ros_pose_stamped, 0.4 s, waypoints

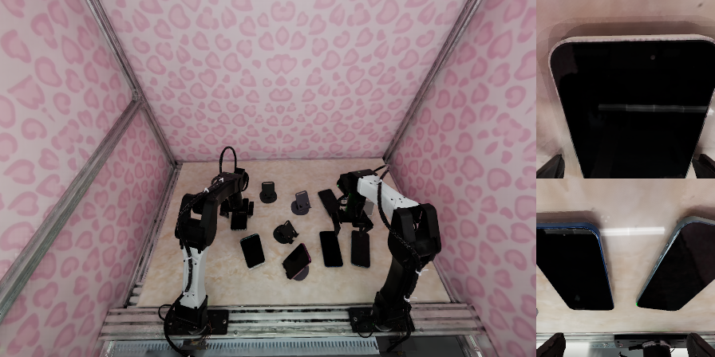R 272 -242 91, -33 1 -94, -3 -100 0, 90. L 401 197 17, -2 1 -100, 0 -100 -1, 90. Camera -113 57 885, 64 1 -77, -1 -100 -2
right_pose: {position: {x: 0.2720, y: -0.2418, z: 0.0906}, orientation: {x: -0.986, y: 0.013, z: 0.168, w: 0.002}}
right_gripper: {position: 0.0896}
left_pose: {position: {x: 0.4006, y: 0.1972, z: 0.0165}, orientation: {x: -1.000, y: -0.002, z: 0.009, w: 0.004}}
left_gripper: {position: 0.0903}

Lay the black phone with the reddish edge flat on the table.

right_pose: {position: {x: 0.2717, y: -0.2419, z: 0.0909}, orientation: {x: -0.986, y: 0.014, z: 0.168, w: 0.003}}
right_gripper: {position: 0.0908}
left_pose: {position: {x: 0.3731, y: 0.1281, z: 0.1348}, orientation: {x: -0.980, y: 0.156, z: -0.098, w: -0.073}}
left_gripper: {position: 0.0904}
